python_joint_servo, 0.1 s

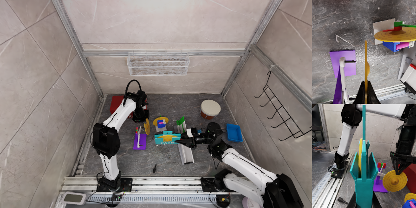R joints 28 58 27 25 -63 -12, 174 -48 259, -1 100 -5, 100 2 10, 17. L joints -20 109 101 -77 13 -22, 338 137 165, -1 -24 -97, 1 -97 24, 3. Camera -116 60 901, 64 0 -77, 0 -100 0
right.servo_j([0.481, 1.016, 0.470, 0.435, -1.106, -0.204])
right.gripper.move(0.017)
left.servo_j([-0.355, 1.894, 1.755, -1.351, 0.221, -0.382])
left.gripper.move(0.003)

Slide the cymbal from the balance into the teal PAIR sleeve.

right.servo_j([0.501, 1.006, 0.464, 0.414, -0.974, -0.221])
right.gripper.move(0.000)
left.gripper.move(0.000)
